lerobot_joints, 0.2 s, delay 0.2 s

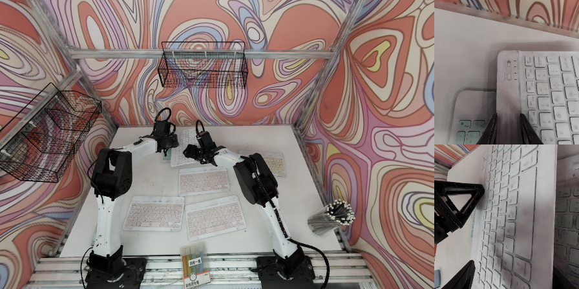R joints 33 137 100 -5 -17 42, 493 75 48, 44 63 -64, 14 -75 -64, 76. L joints -13 134 100 -13 -4 -21, 588 183 40, 66 -8 -75, 10 -98 18, 26. Camera -53 -58 797, 63 -1 -78, -1 -100 0
{"right_j1.pos": 32.9, "right_j2.pos": 137.1, "right_j3.pos": 100.1, "right_j4.pos": -4.7, "right_j5.pos": -16.6, "right_j6.pos": 42.3, "right_grip.pos": 82, "left_j1.pos": -12.6, "left_j2.pos": 134.4, "left_j3.pos": 99.5, "left_j4.pos": -13.5, "left_j5.pos": -4.1, "left_j6.pos": -20.6, "left_grip.pos": 28}

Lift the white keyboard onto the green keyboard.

{"right_j1.pos": 28.3, "right_j2.pos": 130.5, "right_j3.pos": 93.7, "right_j4.pos": -3.0, "right_j5.pos": -20.3, "right_j6.pos": 38.5, "right_grip.pos": 81, "left_j1.pos": -13.5, "left_j2.pos": 136.8, "left_j3.pos": 100.5, "left_j4.pos": -12.1, "left_j5.pos": -10.0, "left_j6.pos": -17.4, "left_grip.pos": 21}
